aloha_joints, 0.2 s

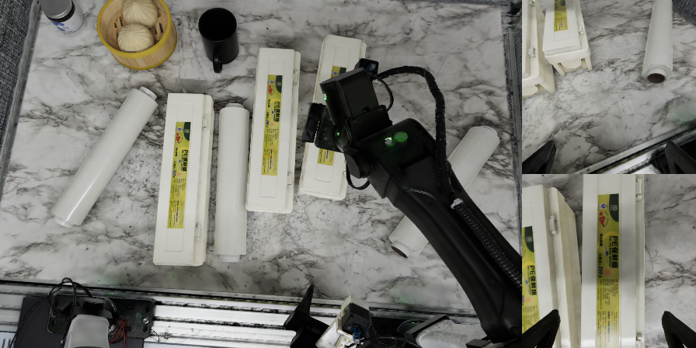R joints 30 99 80 -45 10 35, 378 -127 144, 46 3 -88, -12 -99 -10, 93. L joints -99 115 88 -48 -53 -71, 66 -133 131, 77 -27 -59, -35 -94 -2, 93. Camera 143 -1 780, 21 2 -98, 7 -100 0
[-1.723, 2.007, 1.537, -0.835, -0.924, -1.234, 1.00, 0.521, 1.730, 1.395, -0.791, 0.183, 0.610, 1.00]

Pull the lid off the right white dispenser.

[-1.724, 2.008, 1.540, -0.834, -0.931, -1.235, 1.00, 0.523, 1.741, 1.388, -0.784, 0.185, 0.611, 1.00]
